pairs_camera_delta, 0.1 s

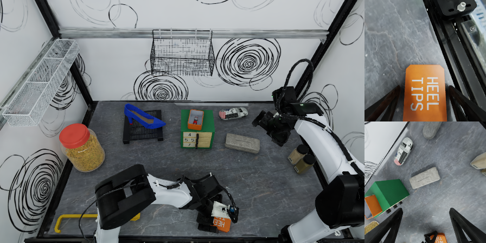R 324 40 818, -5 27 96, 75 64 -14, 88. L 136 371 793, 54 67 52, -30 73 -62, 90. Camera 861, 1 -64 -76

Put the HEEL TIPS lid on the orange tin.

R: position x=+0 y=+0 z=+0 grip=+1 | L: rotation rx=+0.0 ry=-0.1 rz=+0.0 grip=-6
